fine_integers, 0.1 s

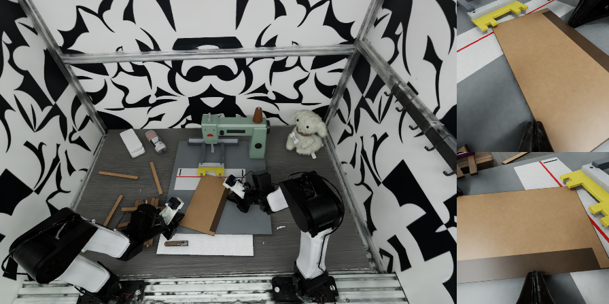R 328 -76 27, 31 76 -57, 91 -40 -4, 0. L 254 114 27, 60 -57 -56, -71 -70 -5, 0. Camera -132 -77 875, 64 0 -77, -2 -100 -2
32850,-7580,2691,-20122,-12797,-10228,0,25387,11412,2690,23146,-10098,12520,0

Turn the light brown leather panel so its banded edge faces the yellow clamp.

35023,-7467,2399,-20518,-12837,-10644,0,23056,9830,2406,23461,-9426,12129,51
